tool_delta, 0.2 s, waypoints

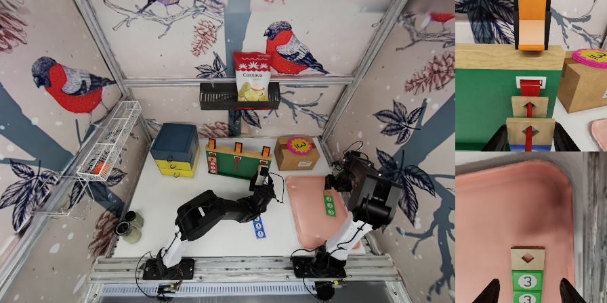R 526 846 455, 2 100 8, 98 0 -18, 60. L 161 742 483, 20 14 97, 98 -1 -20, 42. Camera 899, -1 77 64, 100 1 0

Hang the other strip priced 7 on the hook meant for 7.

R500500500500500500501 L501498509502501500494
